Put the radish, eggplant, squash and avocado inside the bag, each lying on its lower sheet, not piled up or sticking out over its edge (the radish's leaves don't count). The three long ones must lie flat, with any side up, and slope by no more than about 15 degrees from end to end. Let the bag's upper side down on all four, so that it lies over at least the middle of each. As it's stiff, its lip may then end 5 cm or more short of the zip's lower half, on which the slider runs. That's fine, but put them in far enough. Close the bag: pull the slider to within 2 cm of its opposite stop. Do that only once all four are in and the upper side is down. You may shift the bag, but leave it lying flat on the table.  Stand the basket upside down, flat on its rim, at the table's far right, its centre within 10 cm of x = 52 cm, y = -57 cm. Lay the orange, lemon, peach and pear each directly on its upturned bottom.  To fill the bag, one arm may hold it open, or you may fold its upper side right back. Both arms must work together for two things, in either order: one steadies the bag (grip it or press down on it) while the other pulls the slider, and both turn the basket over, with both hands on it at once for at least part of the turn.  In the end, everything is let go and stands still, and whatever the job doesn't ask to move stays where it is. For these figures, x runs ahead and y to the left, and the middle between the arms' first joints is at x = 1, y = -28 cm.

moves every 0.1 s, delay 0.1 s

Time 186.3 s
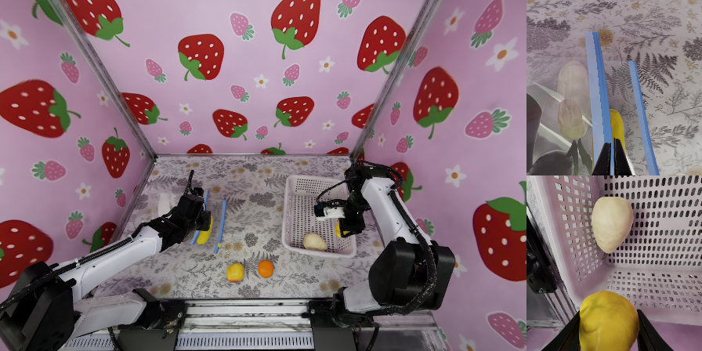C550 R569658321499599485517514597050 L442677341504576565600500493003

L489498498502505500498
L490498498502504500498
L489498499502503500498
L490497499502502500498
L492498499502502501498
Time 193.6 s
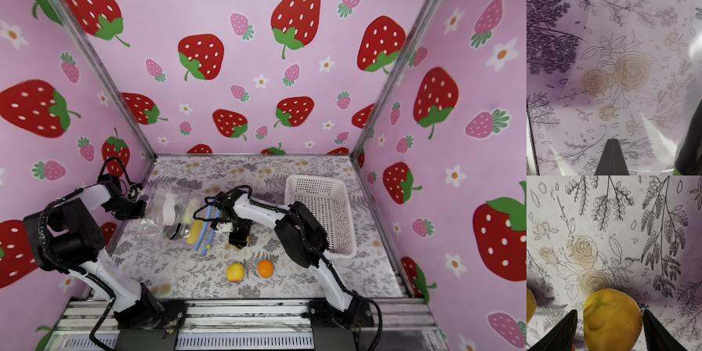C550 R479691325501599488518512598066 L373692347505598519599493509000

R499490495 L510521494499502494500
R499474498 L512523491497502494500
R499460501 L512523490496502493500
R502449502 L512518489496502493500
R509446499 L512515487496501493500
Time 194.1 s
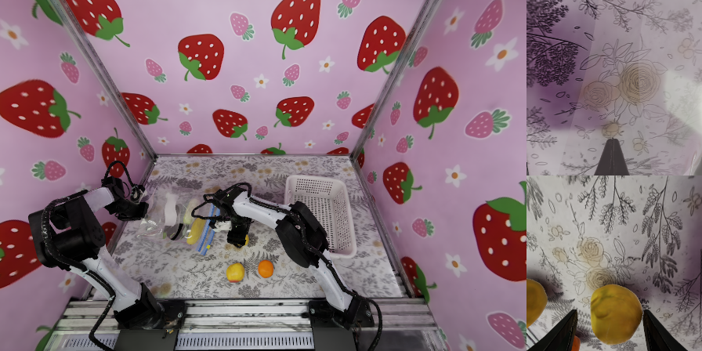C550 R477687325500599486518514597066 L372697349504598521599494509000

R515447496 L514512486496502493500
R525447495499506500500 L514511486495502493500
R534446497499511501500 L514510486495502493500
R538449498499514501500 L513509486495501493500
R543456499499516501500 L513509487495501493500
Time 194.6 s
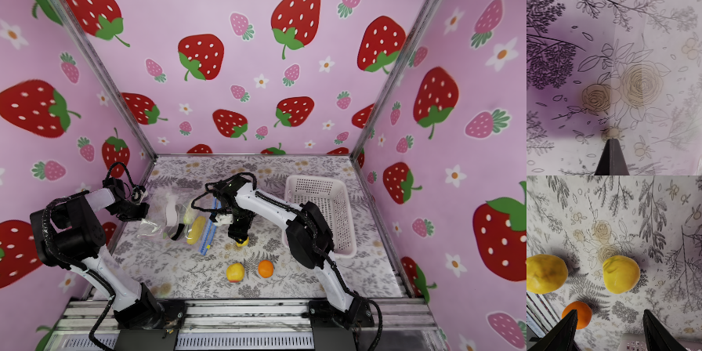C550 R483673324500599484523516596066 L373698349504598522599494508000

R545465496498516500500 L511507488496501494500
R546470495497516500500 L508506491496501496500
R546472496498515501500 L506505491496500497500
R547474497498514501500 L504505492496500498500
R547476496498513500500 L503505493497500498500
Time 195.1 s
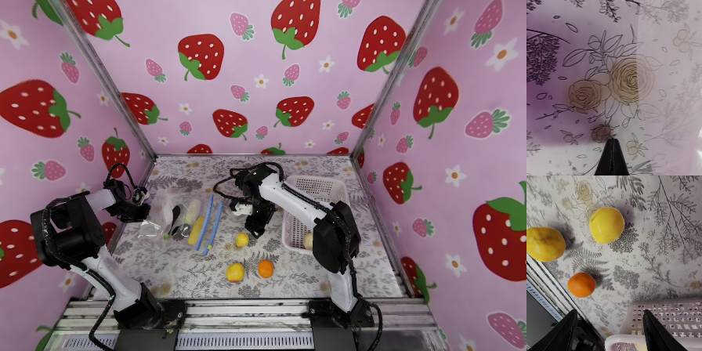C550 R500665324498598480542519589066 L375699348508597521599490507000

R547480497499512500500 L502504494497500499500
R548484496499511500500 L502504494497500499500
R548486495498510499500 L502504494
R547487496499510499500 L502504494
R547488496499509499500 L502504495
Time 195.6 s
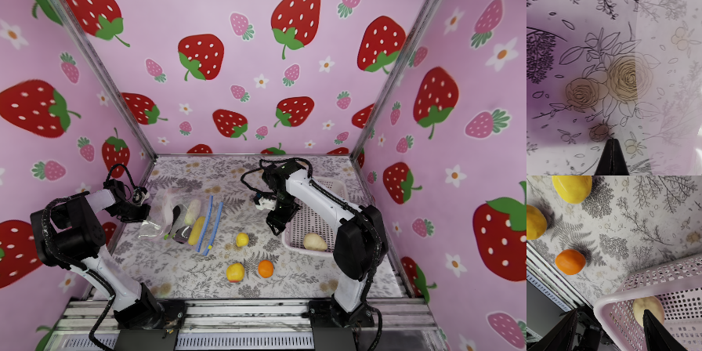C550 R518662324496597477558521579066 L375699347509597521599489507000

R547489495499508499500 L501504495
R548491495498508499505 L501504495
R548493495498508498505 L502504495
R546495494497508498500 L501504495
R534494494498504498500 L501504495
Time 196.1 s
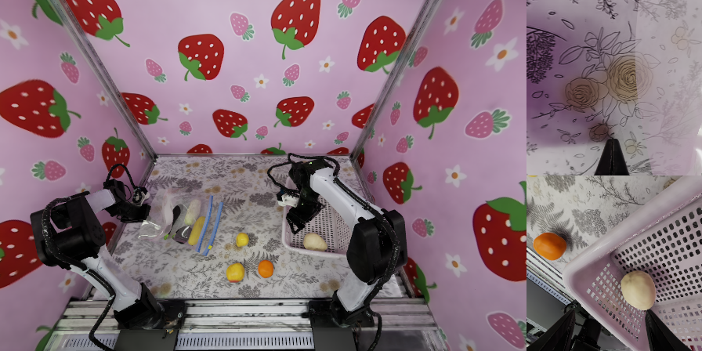C550 R536662324493596474570524567071 L375699347509597521599489507000

R529496494498503497522 L501504495
R525497493498502497522 L501504495
R525499492498502497512 L501504495
R524499493498502497500 L501504495
R521499494498501497500 L501504495
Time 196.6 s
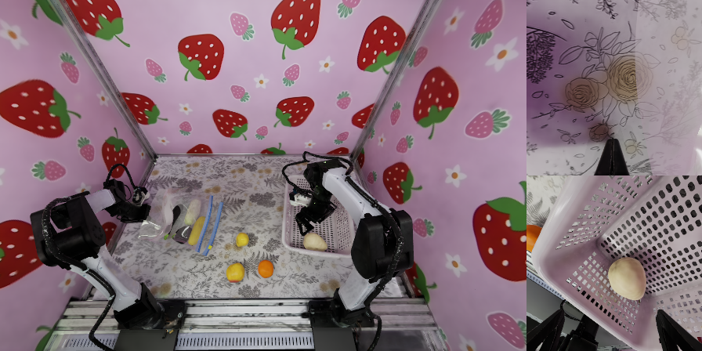C550 R545664324492595470576525560092 L375699347509597521599489507000

R517498495499501497500 L501504495
R516498494498501497500 L501504495
R516499494498500497500 L501504495
R516500495498500497500 L501504495
R515500495498500497500 L501504495
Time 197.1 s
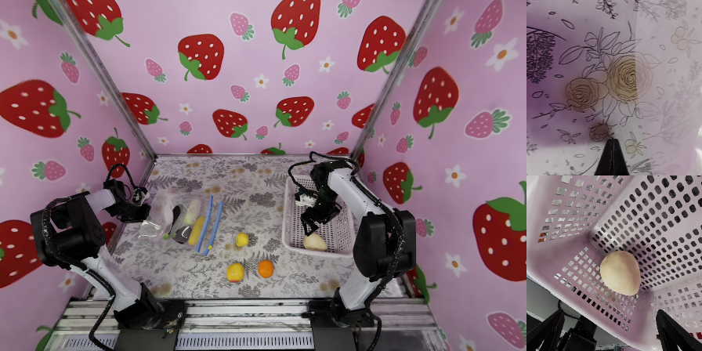C550 R549665323492595469578525557092 L375699347509597521599489507000

R512500495498500497500 L501504495
R509499495498499498500 L501504495
R508499495498499498500 L501504495
R508498496 L501504495
R507498496 L501504495
R507498495498498498500 L501504495
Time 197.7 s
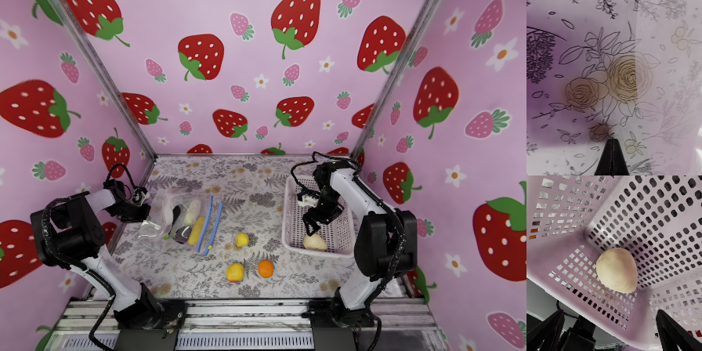C550 R551665323492595469579525556092 L375699347509597521599489507000

R506498495 L502504495
R505498495 L501504495
R503498496 L501504495
R501499498 L501504495
L501504495
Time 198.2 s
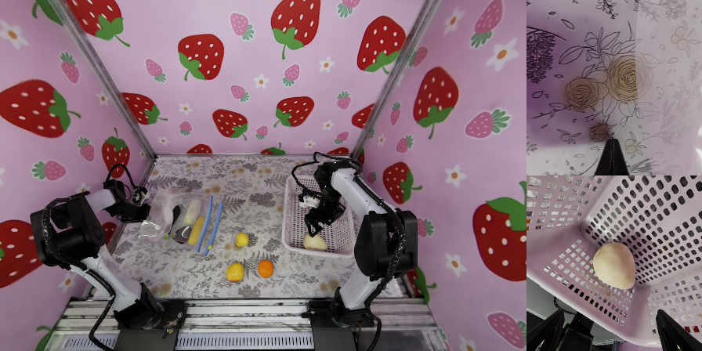C550 R553665322494594467578525557092 L375699347509597521599489507000

L501504495
L502504495
L501504495
R498514499497494499500 L508492497497502500500
R497529498493488498500 L514479500497505500500
R497529498493489498500 L513479499498505500500
R496536499495489499500 L511484505500505501500
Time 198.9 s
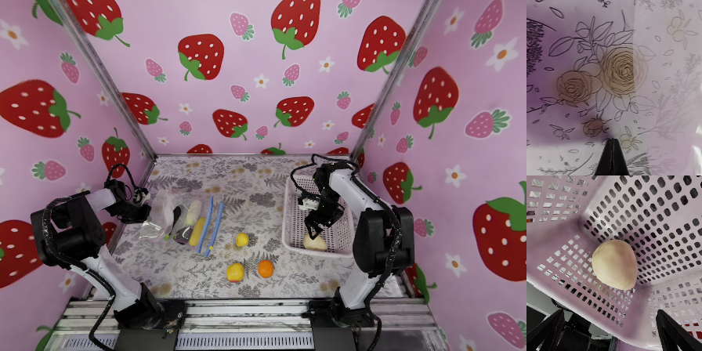C550 R553669321497592461576528559092 L378699345512598516599487506000

R496538500498490499500 L504487515505505504500
R497531501500492500500 L499487519508503505500
R497533501501495500500 L495491522509502505500
R497533502504497500500 L493495522510502505500
R497531501504498500500 L493499521510501505500
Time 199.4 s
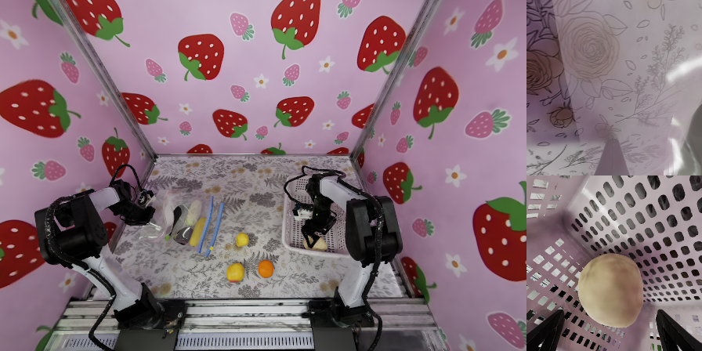C550 R552681319501589455571531563092 L382699342515598509599485503000

R497528502503498500500 L493503521510501505500
R497519503503498501495 L493503520509501505500
R497512503503499501495 L493503520509501505500
R497507503502499500490 L493502520509501505500
R497506504502499500490 L493502520509501505500
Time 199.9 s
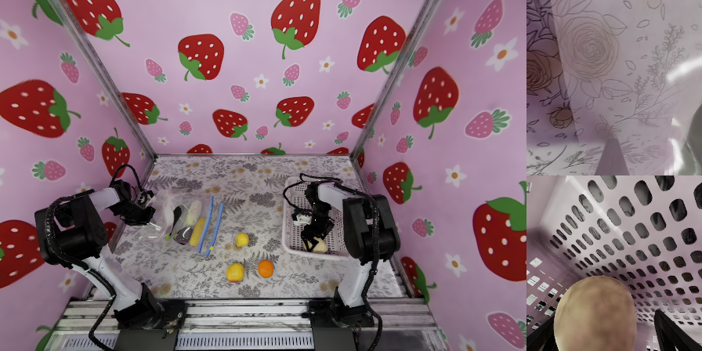C550 R552688318501590456571531564086 L382699342515598509599485503000

R497506504503499500490 L493502520509501505500
R498506505503499500490 L493502520509501505500
R498491508503499500490 L493502520509501505500
R500476511503499499490 L493502520509501505500
R501465514503500499490 L493503520509501505500
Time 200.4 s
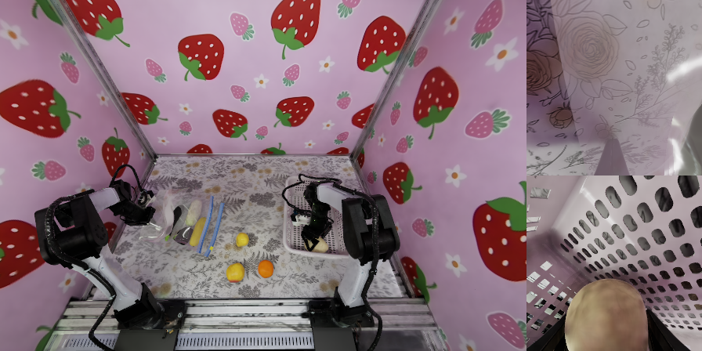C550 R551688318501590456570531564069 L382699342515598510599485503000

R500453510505500500490 L493502520509501505500
R501448500504500501490 L493502520509501505500
R502447493505500501490 L493502520509501505500
R502456492503500501495 L493503520509501505500
R502462491504500502495 L493502520509501505500
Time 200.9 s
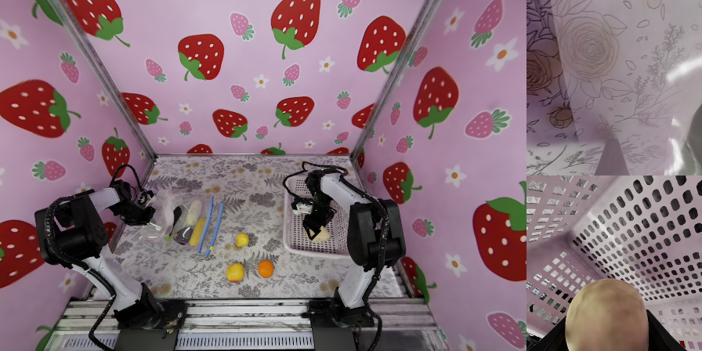C550 R551675324501594465570524568065 L382699342515598510599485503000

R501468491503500502495 L493502520509501505500
R501468492505500502505 L493503520509501505500
R500469494506500502500 L493503520509501505500
R500471495505501502500 L493502520509501505500
R500475495504501502500 L493502520509501505500
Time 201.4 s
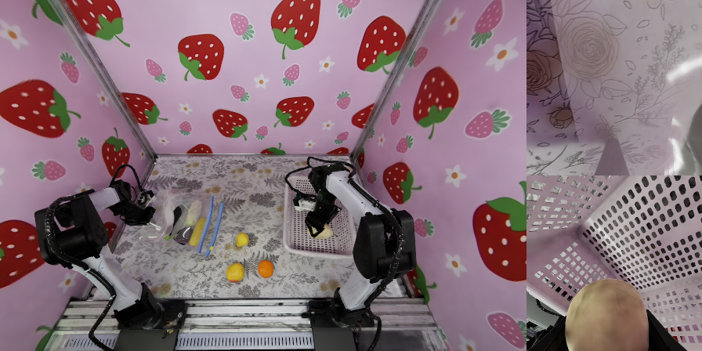C550 R551667323500596471569521569065 L382699342515598510599485503000

R500477496504501502500 L493502520509501505500
R500477495504501502500 L493502520509501505500
R500476496504500502500 L493502520509501505500
R500477496504500502500 L493502520509501505500
R500481495503500502500 L493503520509501505500
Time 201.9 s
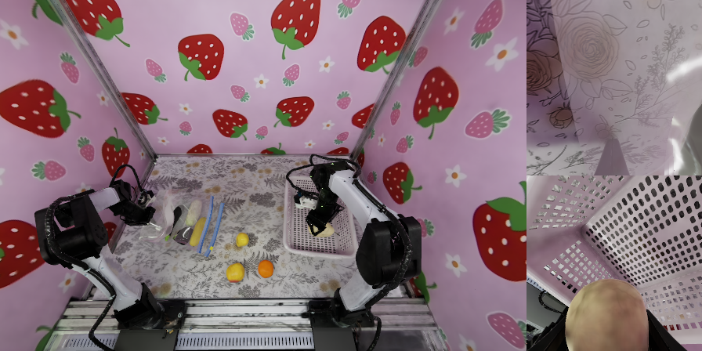C550 R551663323500597474569519570065 L382699342515598510599485503000

R500485495 L493503520509501505500
R500486495 L493502520509501505500
R500487495 L493502520509501505500
R500487495 L493502520509501505500
R499488496 L493503520509501505500
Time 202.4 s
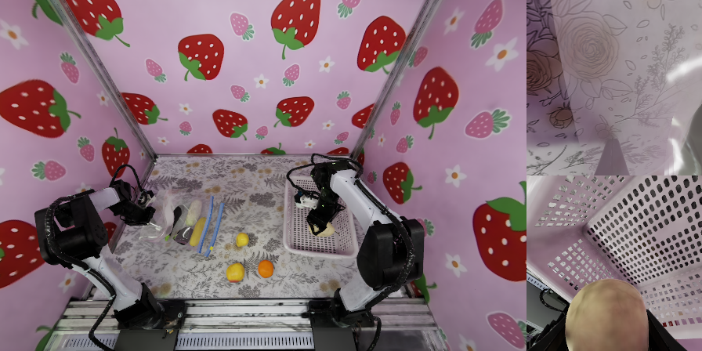C550 R552661322500597475569518571065 L382699342515598510599485503000

R499492498 L493503520509501505500
R499497499 L493502520509501505500
L493502520509501505500
L493502520509501505500
L493503520509501505500
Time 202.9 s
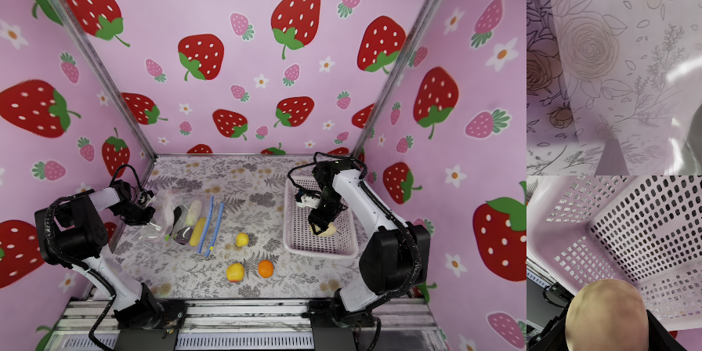C550 R552658322499597477568518571065 L382699342515598510599485503000

L493503520509501505500
L493503520509501505500
L493503520509501505500
R500500500 L500500500500500500500
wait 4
R485500500500499501500 L499501502
R470500500500497501500 L499502502
R459500500500497502500 L499503502
R452502500499497502500 L499504502
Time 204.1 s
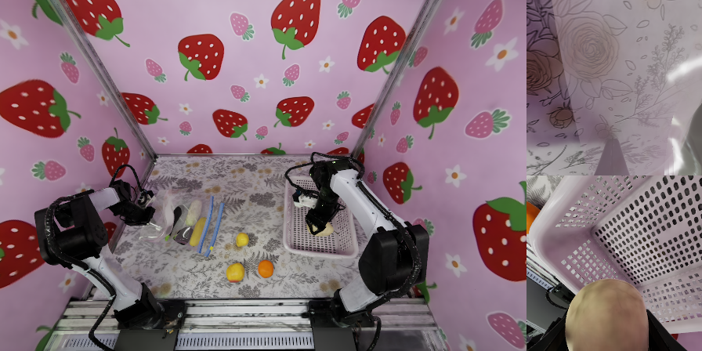C550 R547658322498597478566518573065 L382699342515598510599484503000

R452504501498499502500 L499505502
R453505501498500502500 L500506502
R453505501498500502500 L499506502
R452504501499500502500 L499505502
R452504502499499502500 L499506502
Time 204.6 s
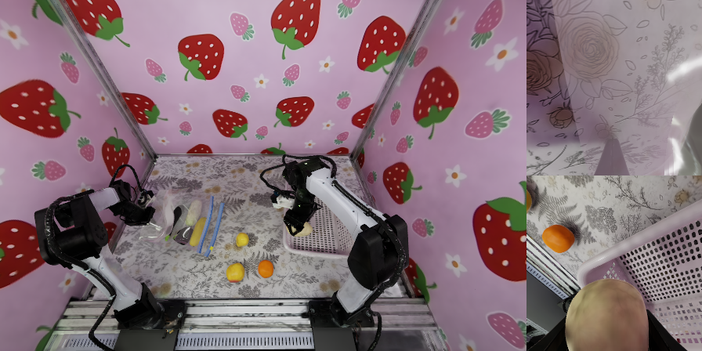C550 R529658321497597476561521577065 L382699342515598510599484503000

R451505502499499503500 L499506502
R451506502499499503500 L499505502
R452507501499499503500 L499506502
R454516501497498501500 L500506502
R457526501496498499500 L499506502
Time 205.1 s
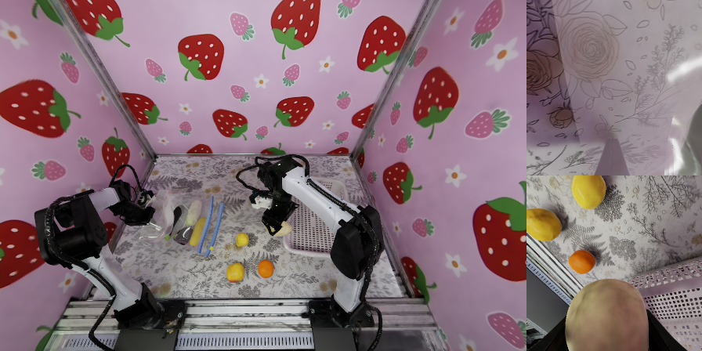C550 R511658322495597475556523580065 L382699342515598510599484503000

R464529501495498498500 L499505502
R477537500494499496500 L499505502
R487541501494500495500 L499505502
R493545501493500494500 L500506502
R495550499492500492500 L499506502
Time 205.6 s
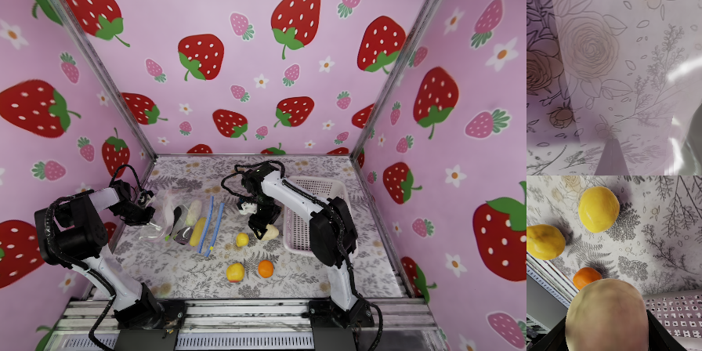C550 R502669323500595468554527580065 L382699342515598510599484503000

R497554497491500491500 L499505502
R498551496492500491500 L499506502
R498542496495500494500 L499506502
R498534496498500496500 L499505502
R498524496 L499506502
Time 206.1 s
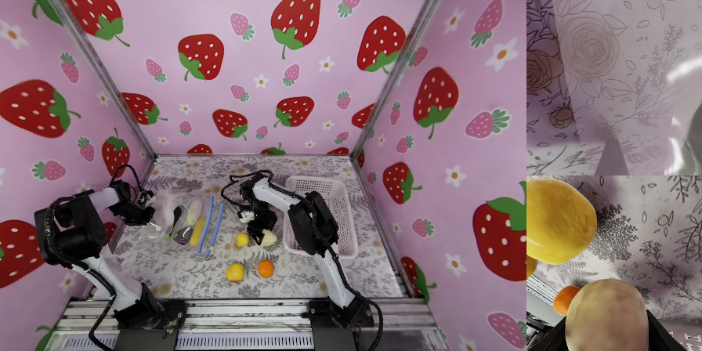C550 R501685323508591459557530577065 L382699342515598510599484503000

R498518496 L499506502
R499515496499500498519 L499505502
R500514495498500497519 L499505502
R500514494498500497513 L499506502
R501513494498499497500 L499506502
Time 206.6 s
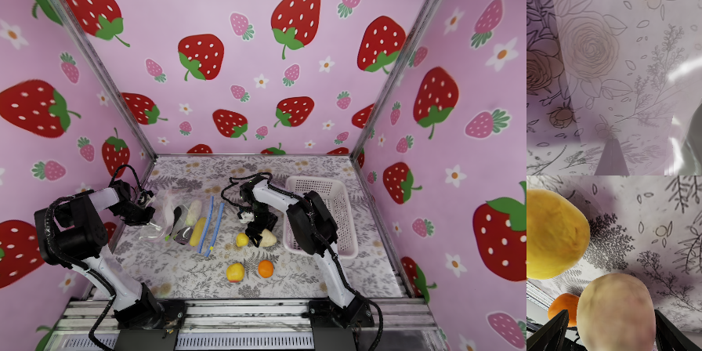C550 R501688324507591460557529577084 L382699342516598510599484503000

R500498498499499498500 L499505502
R499483501501499500500 L499505502
R498469505502500501500 L499506502
R500459503504499503500 L499505502
R502451498507499506500 L499505502
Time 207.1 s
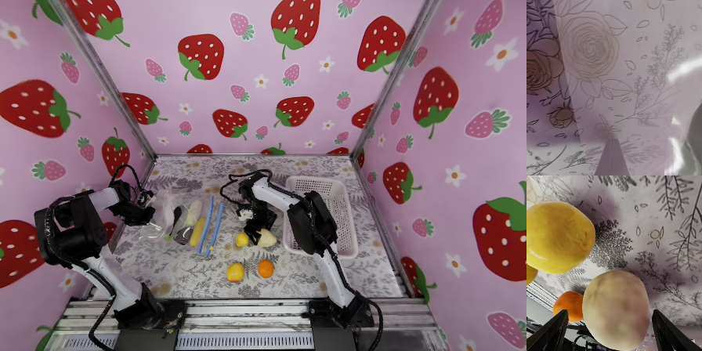C550 R499684325506592462557529577084 L382699342516598510599484503000

R504446494509498508500 L499506502
R503458494507499506500 L499506502
R502463490507497506500 L499505502
R500467487507495506500 L499505502
R498467487508494507500 L499505502
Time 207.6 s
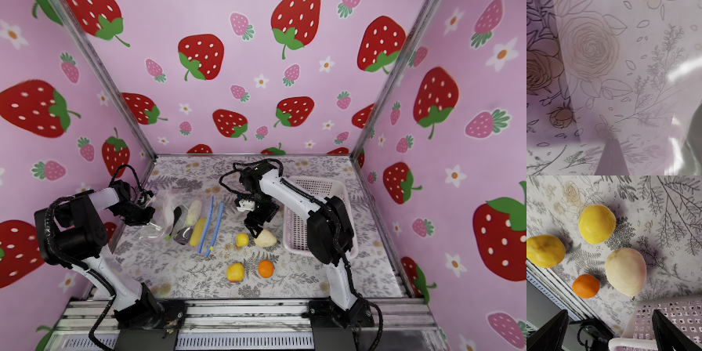C550 R500667325497596472553525581084 L382699342516598510599484503000

R484478487511493509495 L499505502
R470495487512492510495 L499505502
R471507491509494507500 L499505502
R465513497512494510492 L499505502
R461513501516495514495 L499505502
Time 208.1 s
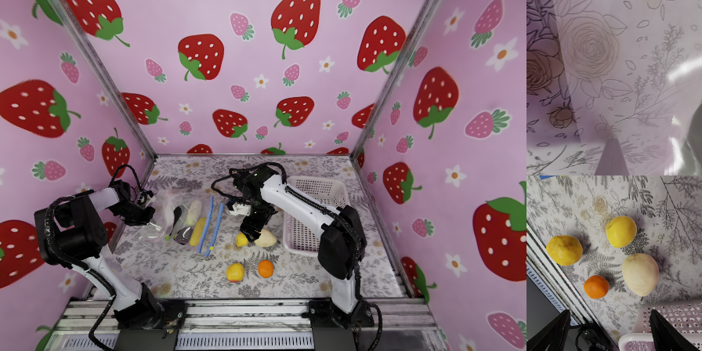C550 R494661320491598481543521588078 L382699342516598510599484503000

R454514501519494517490 L499505502
R446510501522493519491 L499505502
R453504507520496517493 L499505502
R452504509520497518491 L499506502
R451505510521497519492 L499505502
